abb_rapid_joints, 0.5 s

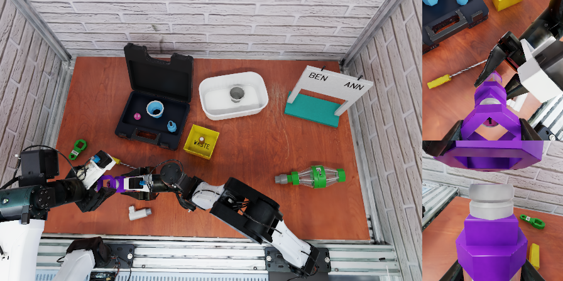R joints 60 132 68 57 -32 -15, 211 236 96, -3 99 -12, 98 5 18, 46. L joints 10 56 57 -74 26 48, 194 261 191, 31 -39 -87, -70 -72 7, 54. Camera 67 -30 911, 34 0 -94, 2 -100 1
T_ROB_R: MoveAbsJ [60.0,132.3,67.6,56.9,-31.6,-15.3], vmax, fine, tool0;
T_ROB_R: g_MoveTo 46.0;
T_ROB_L: MoveAbsJ [9.5,56.1,56.7,-74.2,25.5,48.1], vmax, fine, tool0;
T_ROB_L: g_MoveTo 53.9;

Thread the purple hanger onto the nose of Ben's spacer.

T_ROB_R: g_MoveTo 0.8;
T_ROB_L: MoveAbsJ [8.9,55.3,54.3,-71.3,25.2,49.7], vmax, fine, tool0;
T_ROB_L: g_MoveTo 13.4;
